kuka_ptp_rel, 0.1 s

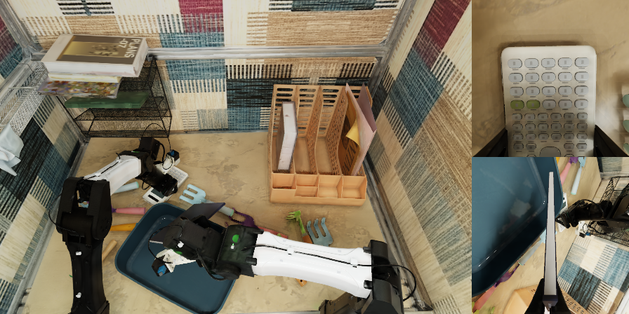R joints 74 87 79 -43 31 -62, 197 50 230, 63 37 -68, 55 40 73, 6. L joints -10 126 95 -41 8 25, 479 195 14, 26 -19 -95, -59 -81 0, 78. Camera -115 -55 899, 63 -1 -78, -3 -100 -1

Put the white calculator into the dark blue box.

R: PTP_REL {A1 0.91, A2 3.77, A3 3.31, A4 -1.87, A5 -0.34, A6 -3.24}
R: GRIP(0.0)
L: GRIP(59.9)
